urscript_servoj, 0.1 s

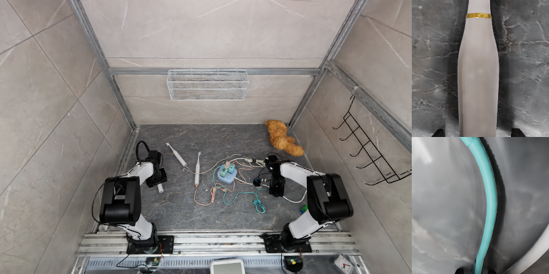R joints 6 93 48 -52 13 -62, 226 -318 14, -10 -24 -97, 93 -36 -1, 18. L joints 2 92 49 -37 -4 -22, 295 321 18, 16 7 -98, 40 -91 0, 50. Camera -121 67 886, 65 -1 -76, -1 -100 1
servoj([0.1087, 1.6259, 0.8360, -0.9081, 0.2315, -1.0764]) # right
rq_move(206) # right
servoj([0.0303, 1.6065, 0.8512, -0.6442, -0.0711, -0.3814]) # left
rq_move(122) # left

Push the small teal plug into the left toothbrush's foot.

servoj([0.1076, 1.6212, 0.8364, -0.9043, 0.2347, -1.0826]) # right
rq_move(216) # right
rq_move(131) # left
